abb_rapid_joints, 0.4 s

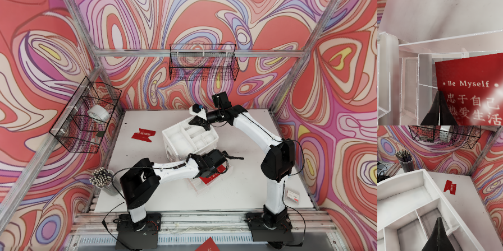R joints 29 116 111 -39 -49 -45, 391 58 269, 5 89 -44, 99 1 13, 0. L joints -62 101 68 -29 -23 6, 259 -29 92, 54 -18 -82, -76 -53 -39, 0. Camera -123 75 879, 63 -1 -77, -1 -100 0
T_ROB_R: MoveAbsJ [29.1,116.0,110.6,-38.9,-49.1,-45.1], vmax, fine, tool0;
T_ROB_R: g_MoveTo 0.0;
T_ROB_L: MoveAbsJ [-62.1,101.3,68.1,-29.0,-23.0,6.1], vmax, fine, tool0;
T_ROB_L: g_MoveTo 0.0;

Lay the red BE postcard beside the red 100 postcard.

T_ROB_R: MoveAbsJ [28.9,117.5,109.3,-41.6,-47.6,-45.3], vmax, fine, tool0;
T_ROB_L: MoveAbsJ [-60.0,101.0,75.2,-48.9,-14.0,4.3], vmax, fine, tool0;
T_ROB_L: g_MoveTo 15.0;
